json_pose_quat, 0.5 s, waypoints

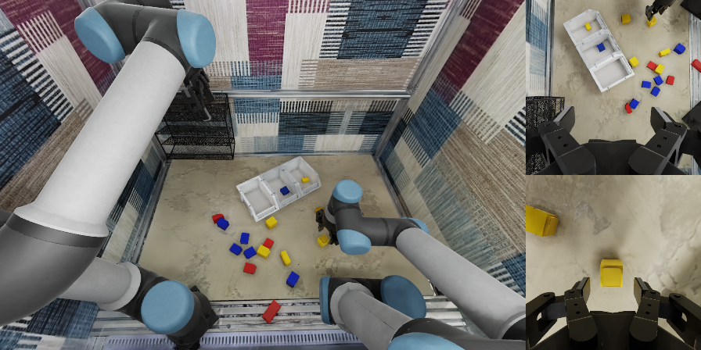R 247 -188 82, -1 0 -100, -87 -49 1, 51. L 439 199 520, 0 -28 -96, -100 0 0, 85. Camera -106 57 884, 63 -1 -77, -2 -100 -1
{"right": {"position": [0.247, -0.188, 0.082], "rotation": [0.002, 0.862, -0.507, -0.002], "gripper": 0.051}, "left": {"position": [0.439, 0.199, 0.520], "rotation": [0.100, 0.701, -0.699, 0.098], "gripper": 0.085}}

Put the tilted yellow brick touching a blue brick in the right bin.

{"right": {"position": [0.247, -0.188, 0.041], "rotation": [0.002, 0.862, -0.507, 0.000]}, "left": {"position": [0.440, 0.199, 0.520]}}
